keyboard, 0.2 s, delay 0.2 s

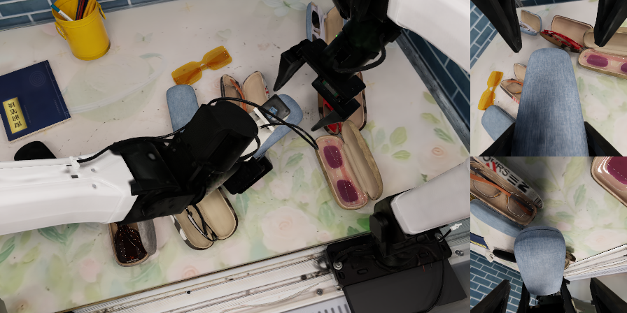R 98 520 406, -48 87 -9, 65 29 -70, 81. L 16 548 356, 41 59 70, 65 35 -68, 62. Camera 694, -1 86 51, 100 1 0

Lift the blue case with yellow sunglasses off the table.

R> a3 f4 x1 L> x16
